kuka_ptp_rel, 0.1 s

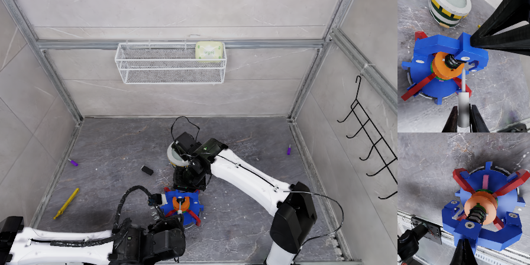R joints 47 99 90 -64 -16 49, 231 0 180, -1 39 -92, -1 -92 -39, 0. L joints -84 75 47 -27 -42 -83, 146 9 149, 70 -35 -62, 0 -87 50, 12. Camera -120 -51 885, 65 -1 -76, -2 -100 0

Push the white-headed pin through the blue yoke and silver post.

R: PTP_REL {A1 0.00, A2 0.00, A3 -0.64, A4 0.65, A5 -0.01, A6 0.00}
L: GRIP(0.0)
